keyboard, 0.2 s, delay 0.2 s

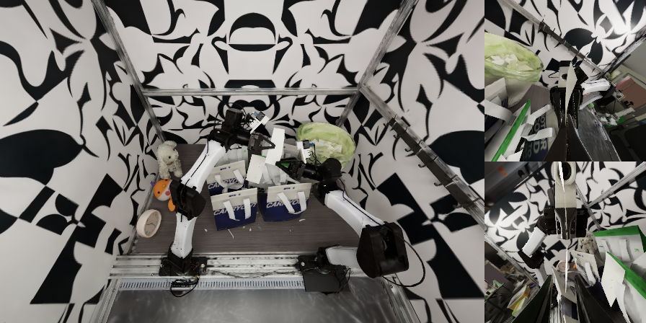R 154 538 429, -96 -11 24, 13 59 79, 31. L 123 489 475, 96 11 -27, -16 -58 -80, 0. Camera 893, 1 78 63, 100 -1 0

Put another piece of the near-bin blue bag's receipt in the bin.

R> f1 x31 L> x1
